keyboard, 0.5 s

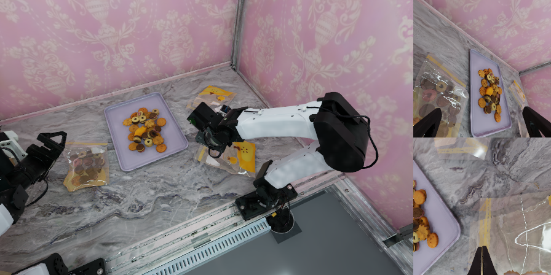R 2 623 491, -18 81 55, 89 38 -27, 3. L -441 521 387, 3 36 93, 65 -71 25, 95. Camera 712, 0 78 63, 100 1 0

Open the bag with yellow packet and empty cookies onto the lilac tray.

R> f1 z17
